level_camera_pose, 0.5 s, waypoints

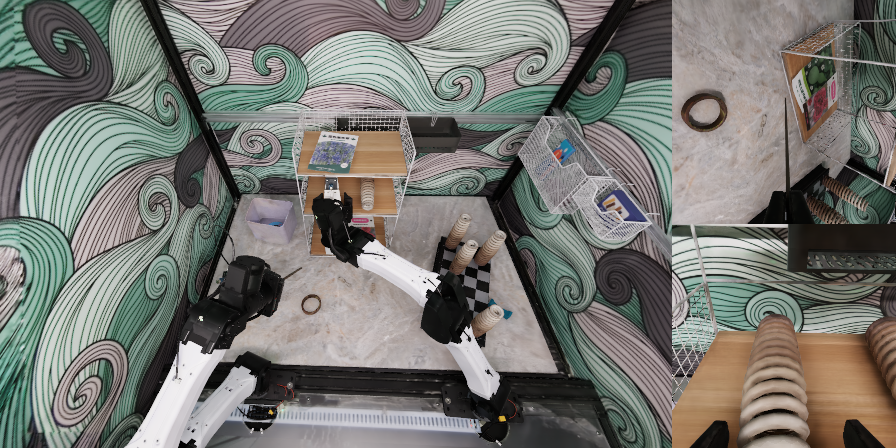R -20 608 582, 1 17 98, 100 -1 -1, 65. L -160 651 319, 25 71 66, 24 -70 67, 3. Camera 897, -2 79 62, 100 2 0
R495652396501517598600499499065 L460663330525571566524430567003

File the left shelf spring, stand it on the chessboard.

R493653397498518598600498502066 L460663330525571566524430567000
